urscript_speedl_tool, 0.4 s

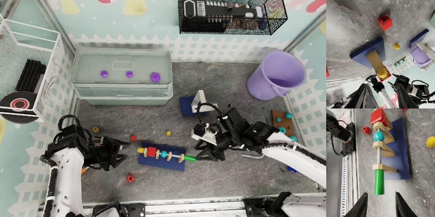R 180 635 93, -69 68 -26, 15 49 86, 39. L -99 637 99, 72 66 22, 23 -53 82, 42. Camera 750, 6 91 40, 100 -7 0

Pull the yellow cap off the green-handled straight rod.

speedl(in_tool([0.000, 0.001, 0.002, 0.00, 0.00, 0.00]), a=5) # right
rq_move(149) # right
speedl(in_tool([-0.006, 0.005, 0.016, -0.04, -0.01, -0.08]), a=5) # left
rq_move(144) # left
